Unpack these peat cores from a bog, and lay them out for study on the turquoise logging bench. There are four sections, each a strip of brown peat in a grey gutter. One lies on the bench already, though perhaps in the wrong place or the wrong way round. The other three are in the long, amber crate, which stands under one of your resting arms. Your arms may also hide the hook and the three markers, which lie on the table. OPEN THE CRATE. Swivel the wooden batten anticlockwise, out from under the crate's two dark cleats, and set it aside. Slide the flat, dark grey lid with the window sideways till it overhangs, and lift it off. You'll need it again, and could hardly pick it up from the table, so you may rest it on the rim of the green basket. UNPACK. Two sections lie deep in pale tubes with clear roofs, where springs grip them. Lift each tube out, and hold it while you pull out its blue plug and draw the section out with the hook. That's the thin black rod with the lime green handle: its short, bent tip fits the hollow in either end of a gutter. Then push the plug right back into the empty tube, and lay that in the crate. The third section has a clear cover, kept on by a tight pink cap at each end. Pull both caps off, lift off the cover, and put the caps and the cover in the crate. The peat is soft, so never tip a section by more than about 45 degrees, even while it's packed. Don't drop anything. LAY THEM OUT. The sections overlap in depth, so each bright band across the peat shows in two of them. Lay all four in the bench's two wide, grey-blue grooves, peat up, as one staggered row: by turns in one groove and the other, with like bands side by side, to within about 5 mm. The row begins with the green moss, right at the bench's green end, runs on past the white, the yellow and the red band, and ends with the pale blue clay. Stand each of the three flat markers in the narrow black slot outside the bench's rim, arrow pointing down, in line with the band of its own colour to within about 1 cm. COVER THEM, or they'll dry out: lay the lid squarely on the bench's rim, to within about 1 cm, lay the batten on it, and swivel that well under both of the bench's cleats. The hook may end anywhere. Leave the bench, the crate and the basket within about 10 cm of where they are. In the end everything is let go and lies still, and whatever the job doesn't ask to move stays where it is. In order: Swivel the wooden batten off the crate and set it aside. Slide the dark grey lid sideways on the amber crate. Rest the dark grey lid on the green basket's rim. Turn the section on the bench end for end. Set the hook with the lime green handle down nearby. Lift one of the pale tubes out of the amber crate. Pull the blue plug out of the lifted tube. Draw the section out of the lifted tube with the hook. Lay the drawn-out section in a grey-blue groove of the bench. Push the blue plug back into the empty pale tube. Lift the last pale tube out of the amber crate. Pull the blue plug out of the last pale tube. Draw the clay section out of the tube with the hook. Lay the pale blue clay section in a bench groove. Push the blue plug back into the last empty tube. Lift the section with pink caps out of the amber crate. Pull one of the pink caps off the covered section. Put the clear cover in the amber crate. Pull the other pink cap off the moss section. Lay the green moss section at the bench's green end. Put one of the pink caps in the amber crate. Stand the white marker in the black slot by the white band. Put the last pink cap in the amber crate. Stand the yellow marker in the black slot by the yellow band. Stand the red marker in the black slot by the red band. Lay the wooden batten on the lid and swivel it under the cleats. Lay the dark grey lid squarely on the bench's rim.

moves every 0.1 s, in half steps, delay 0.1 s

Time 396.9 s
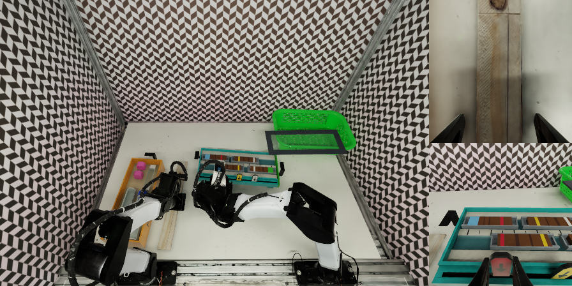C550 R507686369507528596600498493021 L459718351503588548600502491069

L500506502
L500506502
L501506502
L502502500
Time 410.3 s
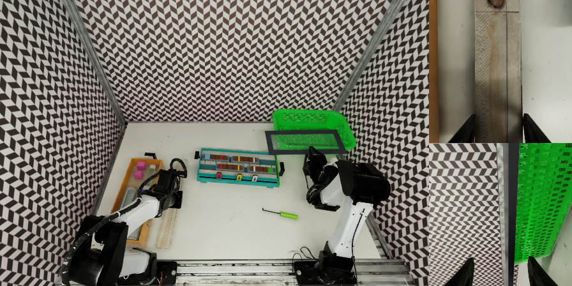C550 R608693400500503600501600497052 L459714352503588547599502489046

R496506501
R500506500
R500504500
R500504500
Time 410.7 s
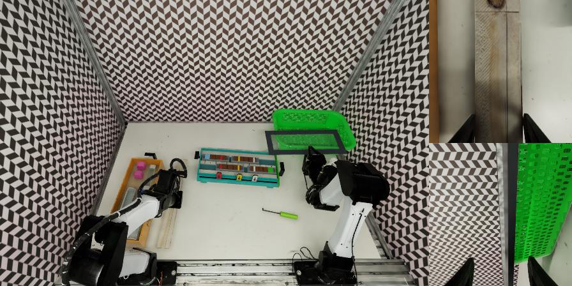C550 R608693400501504600500600496052 L459714352503588547599502489046

R500504500
R500504500
R485504501
R473504500
R477502501
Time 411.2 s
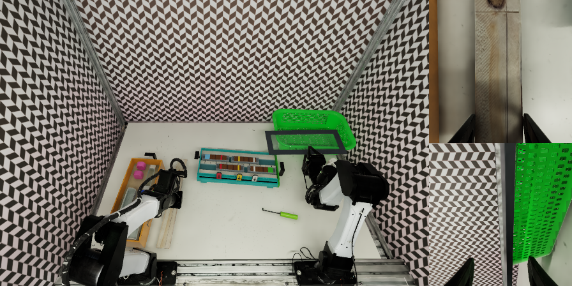C550 R607693400501504600500600496052 L459714352503588547599502489046

R480502499
R486502497
R482504498
R486504497
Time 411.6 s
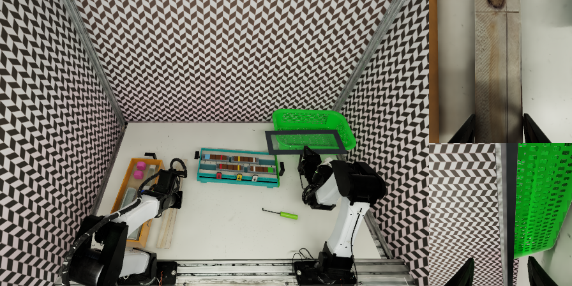C550 R602693401500504600501600496052 L459714352503588547599502489046

R491504496
R491502496
R487502495
R484502496
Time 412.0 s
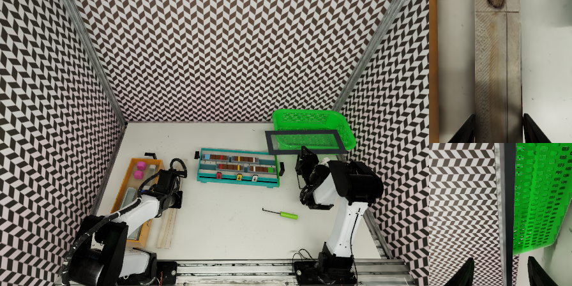C550 R600693401500504600501600496052 L459714352503588547599502489046

R489502495
R497502495
R501502494
R503502495
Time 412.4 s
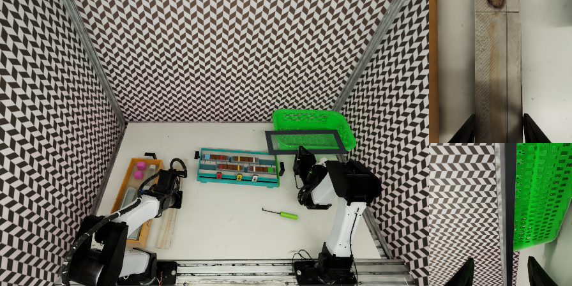C550 R598693401500504600501600496052 L459714352503588547599502489046

R501502494
R501502494
R501500494
R501498496
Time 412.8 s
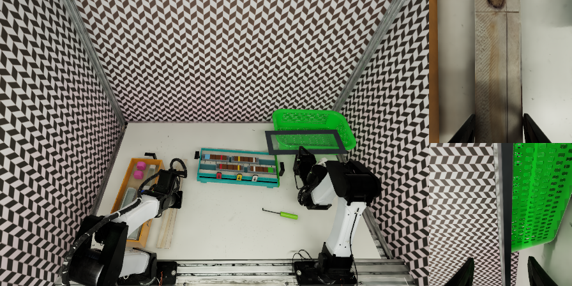C550 R598694401501505600501600495052 L459714352503588547599502489046

hold
R500496500
hold
hold
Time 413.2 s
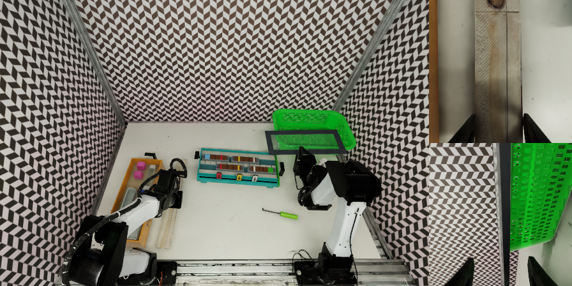C550 R598694401501505600501600495052 L459714352503588547599502489046

hold
hold
hold
R500500500498500500460
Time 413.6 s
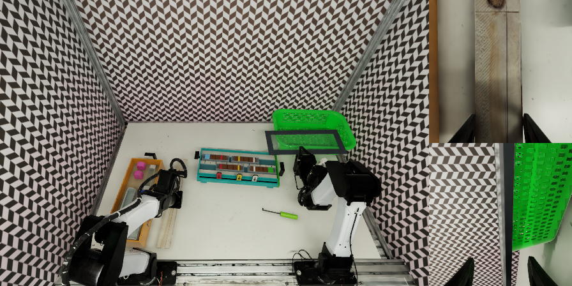C550 R598694401501504600501600496052 L459714352503588547599502489046

R500500500498500500460
R500500500498500500466
R500500500498500500487
hold
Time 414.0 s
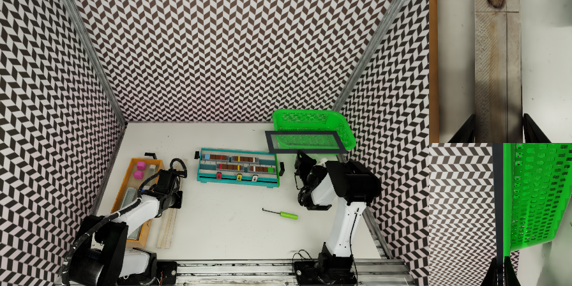C550 R598693401501504600501600496005 L459714352503588547599502489046

hold
hold
R500490500
R500478500
R500462500
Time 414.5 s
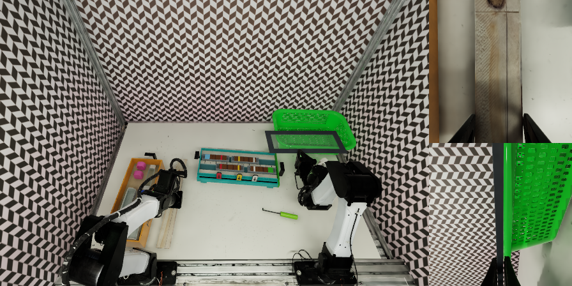C550 R598693401501505600500600495005 L459714352503588547599502489046

R500448498
R494444490
R486438480509500498496
R469430464513500499496
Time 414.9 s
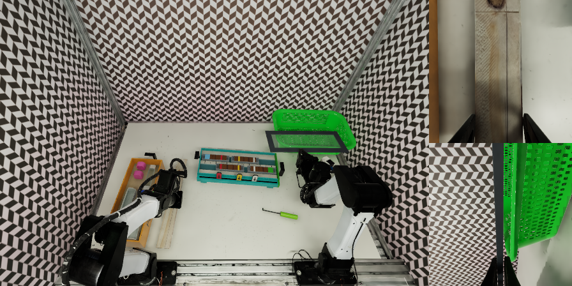C550 R598690399501510599500599490005 L459714352503588547599502489046

R454420452515502499496
R444412450516504500496
R443412456518506500496
R453426462514508501496
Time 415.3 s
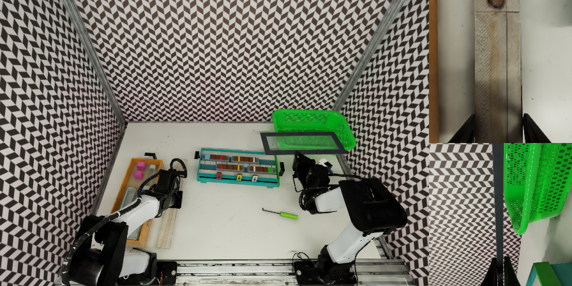C550 R588682391499510600501600490005 L459714352503588547599502489046

R455442465512510501496
R451448464510512502496
R452450466510512502496
R448450469511512505496
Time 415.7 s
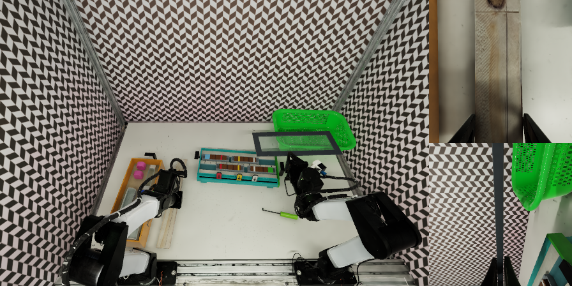C550 R577676384499508600502600492005 L459714352503588547599502489046

R450452470511514505496
R451454474511514505496
R446450477513514507496
R442442482515514508496
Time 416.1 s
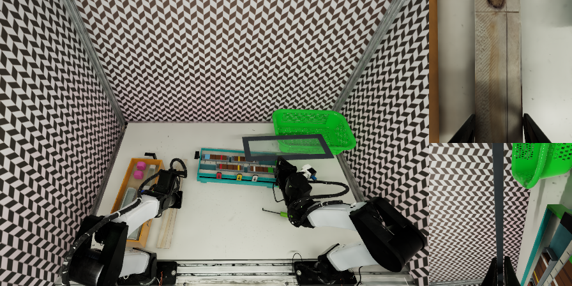C550 R566676378499510600505599490005 L459714352503588547599502489046

R442438486516514510496
R439448490514514509496
R434464493512514509496
R436472493510514509496
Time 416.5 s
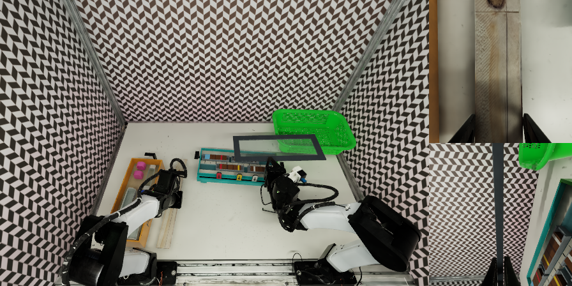C550 R554671374501507600505600493005 L459714352503588547599502489046

R432472494510512511496
R429466498511512513496
R430468500513512513496
R427478504511510513496
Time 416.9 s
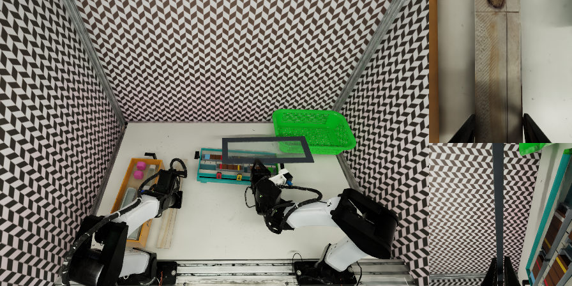C550 R541672372503506600506600493005 L459714352503588547599502489046

R426488507509510512496
R430488510509510512496
R428494518509510512496
R433502523509508512496
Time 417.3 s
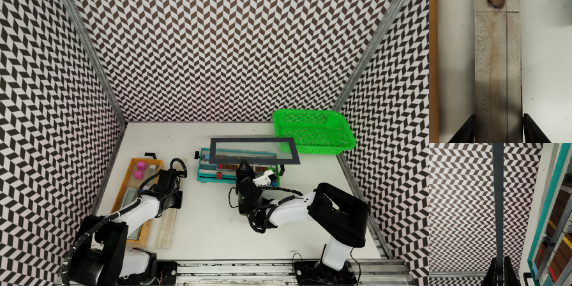C550 R529674373506505600506600495005 L459714352503588547599502489046

R438506527509508512496
R459500519507506512496
R472502514507504512496
R481502510506504512496
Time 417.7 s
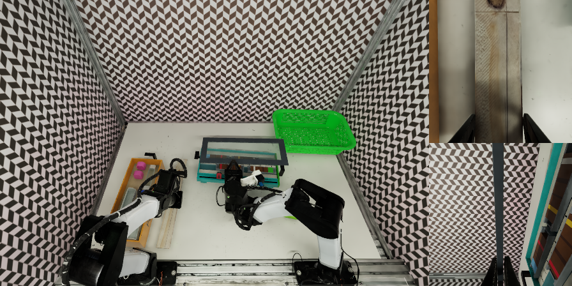C550 R521678376508504600506600495005 L459714352503588547599502489046

R481510510506502512496
R482506508506502512496
R486504507506502512496
R486498507506502512496
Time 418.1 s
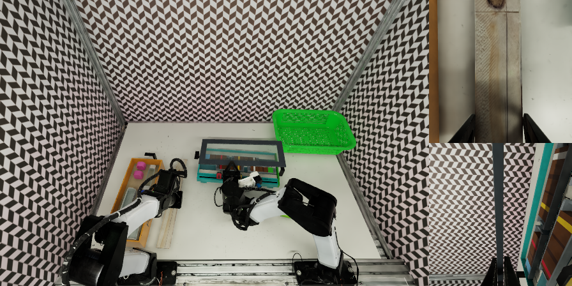C550 R520682377509505599506600494005 L459714352503588547599502489046

R488498506505500514496
R488500506506500512496
R488502506506500512496
R490506506504500511496
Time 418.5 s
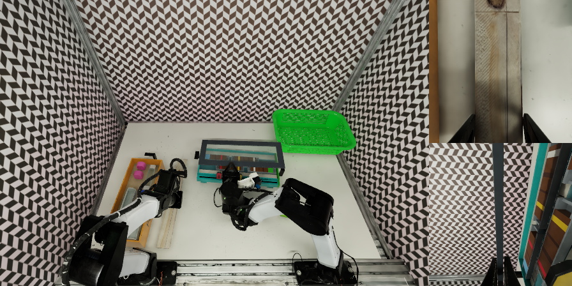C550 R519684377509505599505600494005 L459714352503588547599502489046

R491500504504500511496
R491492504506500512496
R491492504506500510496
R491492504506500508496
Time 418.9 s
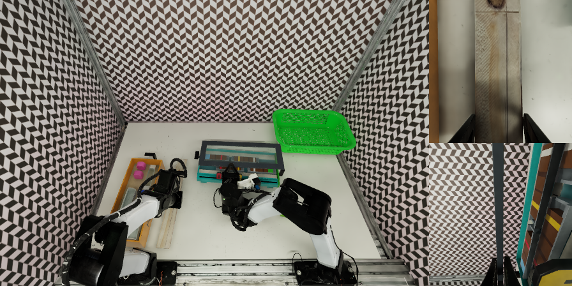C550 R519685377509506599504600494005 L459714352503588547599502489046

R491492504504500507496
R491490504504500507496
R491488504504500507496
R493490504503500505496
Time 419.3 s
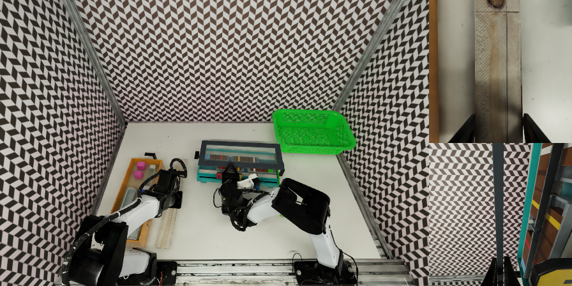C550 R519685378509505599503600495005 L459714352503588547599502489046

R496494501
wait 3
R499510496
R498520489
R498530489
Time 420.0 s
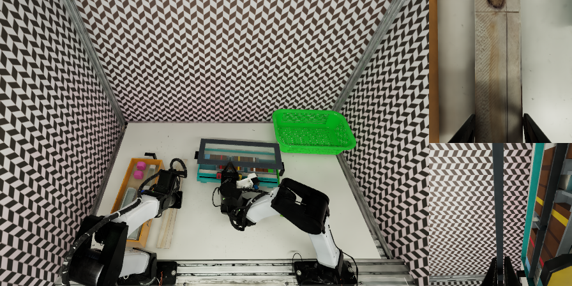C550 R518685378509504600501600496005 L459714352503588547599502489046

R500536490
R504538493
R507534496
R507528496
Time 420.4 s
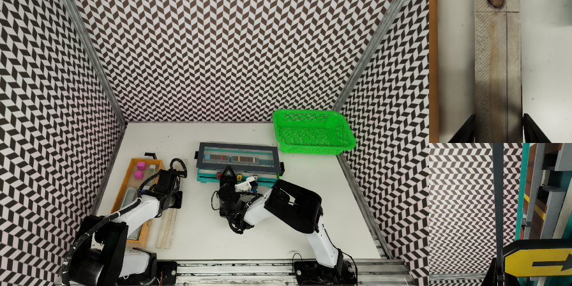C550 R517690377509504600501600496005 L459714352503588547599502489046

R507524496
R507522496
R507524497498502500496
R507524497
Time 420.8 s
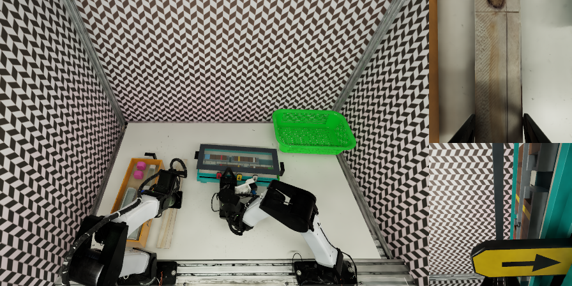C550 R517693376509504600501600496005 L459714352503588547599502489046

R505524497
R505518497
R505512497
R502506499
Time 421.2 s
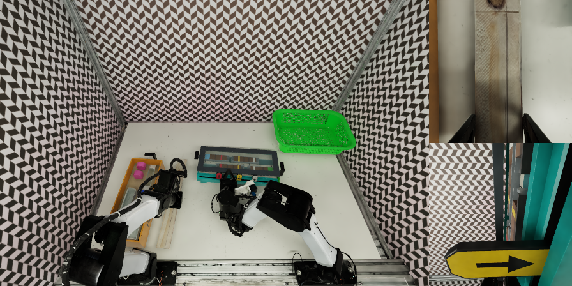C550 R517696376510504599502600495005 L459714352503588547599502489046

R502504499
R502504499
R502504499
R502504499
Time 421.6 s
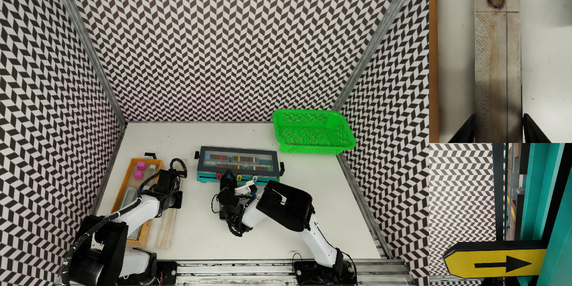C550 R517696376510504599501600496005 L459714352503588547599502489046

R502504499
R502504499
R502504499
R502504499
R502502499
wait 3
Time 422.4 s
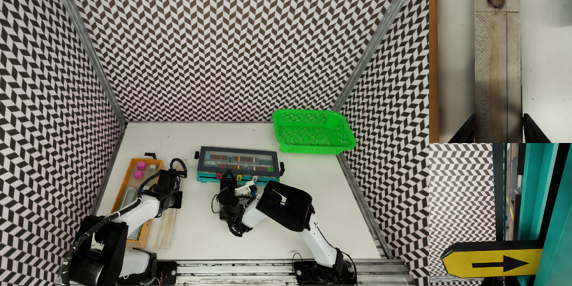C550 R518696376510504599501600496005 L459714352503588547599502489046

hold
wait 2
R500498500500500500514
R500498500500500500505
R500496500500500500505
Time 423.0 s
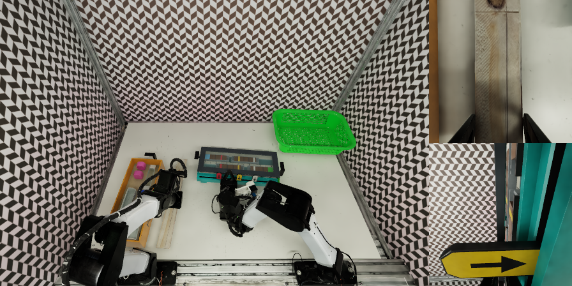C550 R518696376510504599500600496010 L459714352503588547599502489046

R500500500
R500500498
R499498494
R499498487
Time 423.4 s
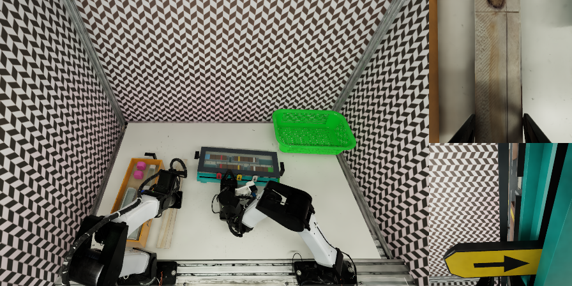C550 R518696376510504599500600496011 L459714352503588547599502489046

R498498481
R497500477
R498500475
R498500475
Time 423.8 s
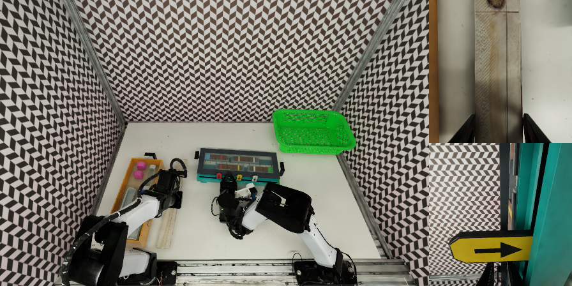C550 R517697373510504599500600496011 L459714352503588547599502489046

R499502477
R501502480
R500498482
R500494482
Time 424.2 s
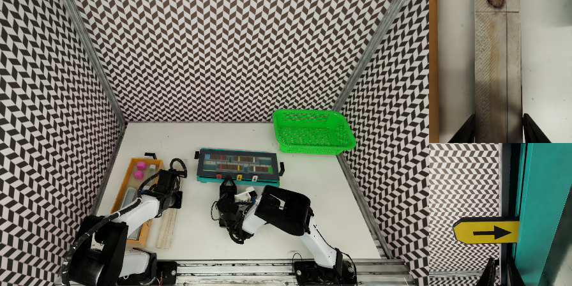C550 R517698370509504599502600495011 L459714352503588547599502489046

R500494484
R502494490
R505492497
R504492499
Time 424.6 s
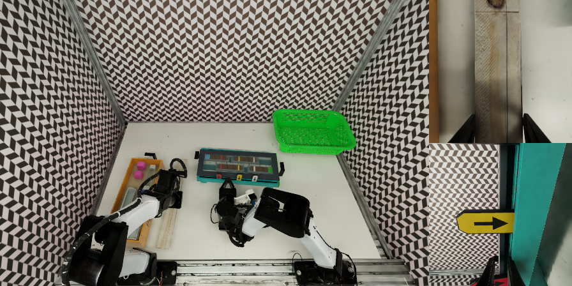C550 R516698367509504599502600495011 L459714352503588547599502489046

R504492499
R504492501
R502492500
R500492500
R500494500
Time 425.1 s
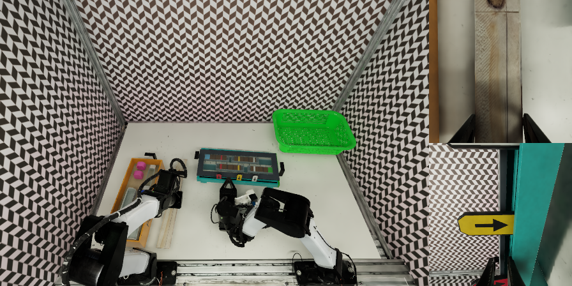C550 R517698367510504599501600496011 L459714352503588547599502489046

hold
hold
hold
hold
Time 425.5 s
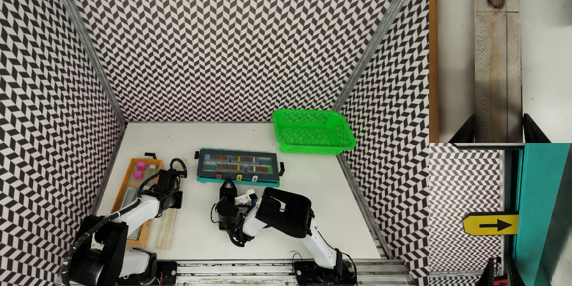C550 R517697367510504599500600496011 L459714352503588547599502489046

R500502502 L498486510
R500504502 L498474518
R500506502498498500489 L500450535
R499510504498498500489 L502426554
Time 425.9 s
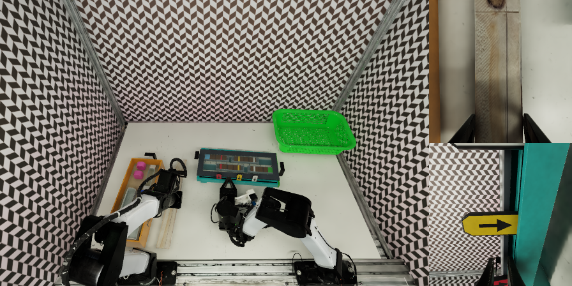C550 R517697367510504599501600496007 L459713352503589546599502490046

R499508504 L501438548
R499508506 L503444540
R500508510 L505450532491504502490
R500508510 L506450534492504500490
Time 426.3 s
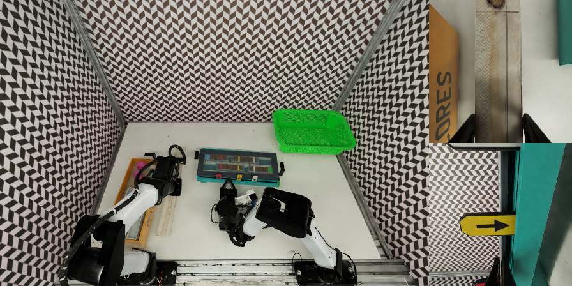C550 R517697367510505599501600495000 L459702360502587549600502491046

R499506512 L512438544
R499506514 L514438544496504501490
R499506514 L514446538494504501490
R498506516 L521444540494508501490
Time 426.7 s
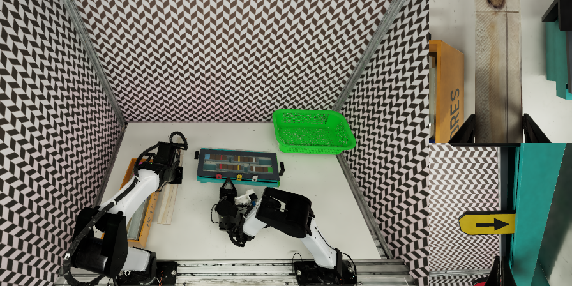C550 R517698367509505599501600495000 L460692368503587549600502491046

R498506518 L526444539494512501490
R498506518 L525452535494512501490
R497506520 L533448536496522501490
R497506522 L539448536494532501490
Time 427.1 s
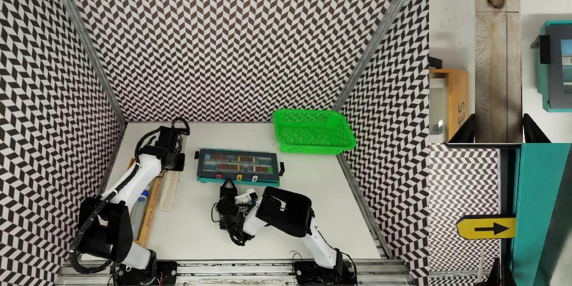C550 R517698368509505599501600495000 L463683376503587549599502489046

R495506521 L552444543494540501490
R495506521 L557442544496544501490
R495508519 L565448540493548503490
R496508516 L570454535493548503490
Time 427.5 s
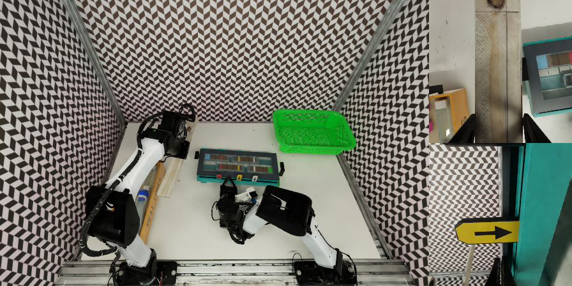C550 R517697370509505599500600495000 L469673384511587549596503474046

R497510514 L575462532493550503490
R497510514 L578468526494550501490
R497510514 L583474522492550500490
R498510510 L588478520492548500490
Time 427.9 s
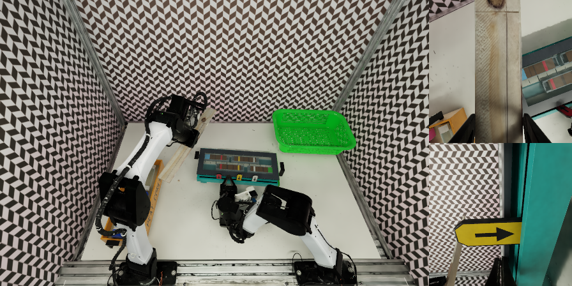C550 R517697371509505599499600495000 L479666392520587545589504454046

R497514503 L593486514492548500490
R498512500 L597496508492548500490
R500512500 L597508498491548502490
R500512498 L596516494491548502490
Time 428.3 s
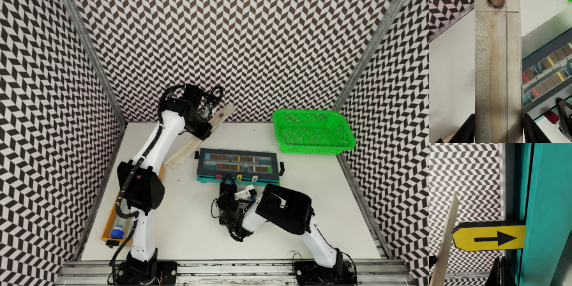C550 R517697372509504599499600496000 L493662398528587540577504436046

R500512498 L594528485491548502490
R500512498 L593536481492548500490
R500512498 L589546471492548500490
R500510498 L587550469494548499490
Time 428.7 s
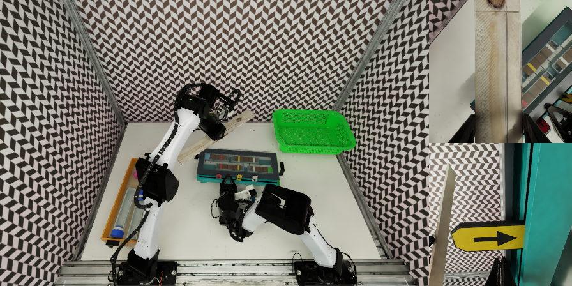C550 R517697372509504599498600496000 L506665398535588532561504421046

R500510498 L584554466496548499490
R500510498 L582558466497548497490
R500510498 L576568466497548497490
R500508498 L569572469497544495490
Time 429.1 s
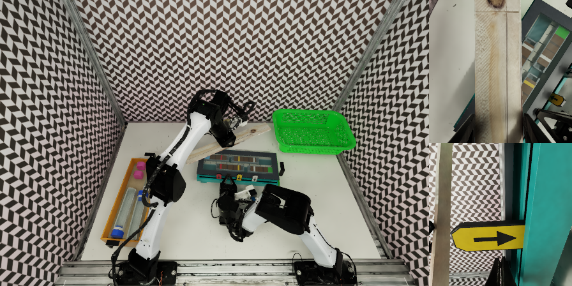C550 R517697372509504599498600496000 L517672393539589523543504410046

R500508498 L555560476497536495490
R500508498 L545552484499528494490
R500510498 L537540490502524492490
R500510498 L533542489499520494490
